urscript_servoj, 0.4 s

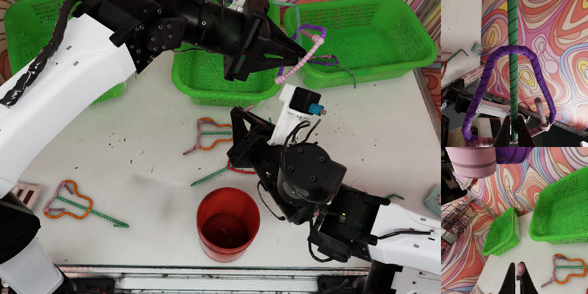R joints 60 67 36 23 33 44, 268 -33 250, 89 44 -12, 27 -72 -63, 5. L joints -39 106 111 -35 53 -80, 293 -103 365, -8 -95 -30, 22 -31 92, 6. Camera -16 15 690, 45 -3 -89, -1 -100 3
servoj([1.0427, 1.1748, 0.6237, 0.3987, 0.5741, 0.7657]) # right
rq_move(241) # right
servoj([-0.6809, 1.8489, 1.9357, -0.6052, 0.9275, -1.3968]) # left
rq_move(237) # left

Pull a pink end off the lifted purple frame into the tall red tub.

servoj([1.0501, 1.1695, 0.6020, 0.3699, 0.5409, 0.7610]) # right
rq_move(250) # right
servoj([-0.6743, 1.8491, 1.9280, -0.6623, 0.9065, -1.3902]) # left
rq_move(245) # left
